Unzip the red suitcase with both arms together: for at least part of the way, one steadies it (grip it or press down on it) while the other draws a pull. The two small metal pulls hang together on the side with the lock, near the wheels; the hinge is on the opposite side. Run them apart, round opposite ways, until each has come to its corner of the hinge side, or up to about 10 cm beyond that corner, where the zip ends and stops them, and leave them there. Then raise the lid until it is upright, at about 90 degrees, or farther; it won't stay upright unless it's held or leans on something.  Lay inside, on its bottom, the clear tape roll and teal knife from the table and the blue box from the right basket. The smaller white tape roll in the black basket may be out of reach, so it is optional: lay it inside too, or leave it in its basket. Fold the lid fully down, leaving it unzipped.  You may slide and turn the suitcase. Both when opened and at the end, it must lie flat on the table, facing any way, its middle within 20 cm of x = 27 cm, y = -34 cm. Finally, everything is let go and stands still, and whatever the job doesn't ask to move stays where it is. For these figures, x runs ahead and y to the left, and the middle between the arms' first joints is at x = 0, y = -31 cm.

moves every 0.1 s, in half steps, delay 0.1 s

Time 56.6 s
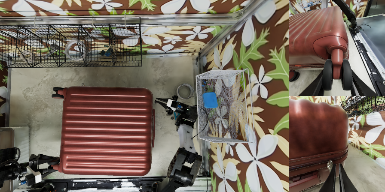C586 R511705259407501536536501593007 L395688185588547504495516401046

R579502484496536505494 L515498410460498487490
R581502478496536505494 L516498408458498488490
R582502477497536508494 L516498408458498488490
R582502475497536508494 L515498410458498488490
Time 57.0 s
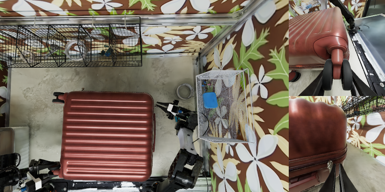C586 R512705253408502538538501592007 L396688179589546504495518402046

R582502475497536508494 L515496410457498490490
R583502473497536508494 L515496410457498490490
R582502470499536508494 L515498410457498490490
R582502470499536508494 L515498412456498492490
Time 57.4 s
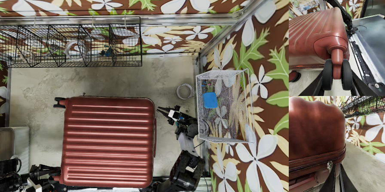C586 R513705246409502542542501591007 L396687173589545504494519402046

R580500474499536508494 L514498414456498492490
R580500476499534508494 L513498416456498494490
R579500478499534508494 L513498418453498495490
R578500480499534508494 L513500418451498496490
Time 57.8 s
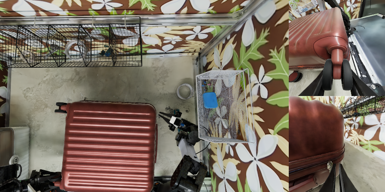C586 R515705240411502545545501589007 L397687168589545504493521403046

R568500487499532508494 L509502429448496497490
R559500494499530508494 L507506441446496497490
R546500503499528508494 L504506455448496497490
R535500508499528508494 L504508463448496497490
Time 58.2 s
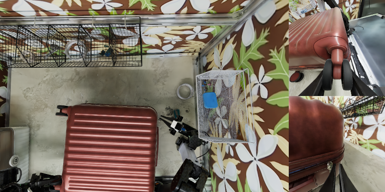C586 R516705236412502548548501588007 L398686165589545504493521403046

R530500512499526508494 L504506470450496498490
R531500515499526508494 L505504472456496498490
R526500517499526508494 L505502478461496497490
R520498517499526508494 L506500483467496497490
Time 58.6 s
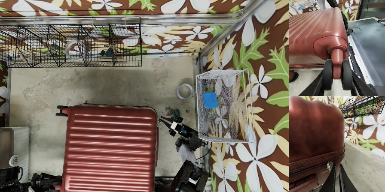C586 R516705235413502549549501587007 L398687164589546500493514401046

R515498520499526508494 L504500487467496497490
R510500520499524508494 L504500493471496499490
R509498522499524508494 L504498495473496497490
R511498523497524508494 L504498495475496498490
